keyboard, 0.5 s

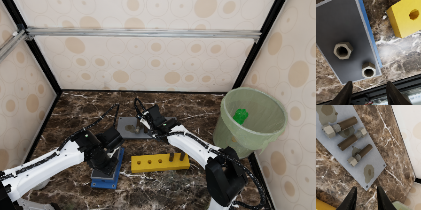R 23 735 493, -1 77 64, 51 -55 66, 33. L -191 757 293, 3 100 8, 92 0 -40, 51. Camera 881, 2 76 65, 100 -3 0

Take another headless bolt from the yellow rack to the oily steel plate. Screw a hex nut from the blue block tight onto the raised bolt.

R> d21 r12 s27 k5 q13 l14 x1
